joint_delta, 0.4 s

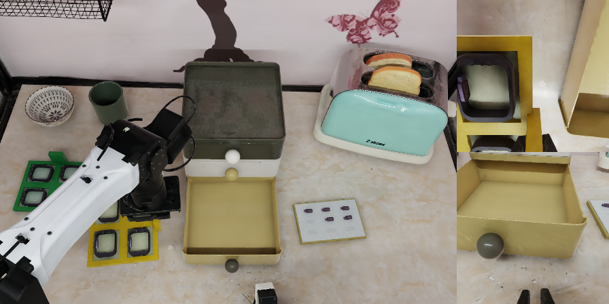R joints 78 98 21 30 64 42, 204 -72 50, 94 10 -32, 11 -99 2, 11. L joints -28 112 100 -78 -1 -36, 328 125 135, 3 2 -100, 13 -99 -1, 10. Camera 5 0 867, 54 -1 -84, 1 -100 2

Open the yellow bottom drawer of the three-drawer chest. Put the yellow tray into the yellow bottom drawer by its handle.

R500500500500500500499 L443470498483504675490
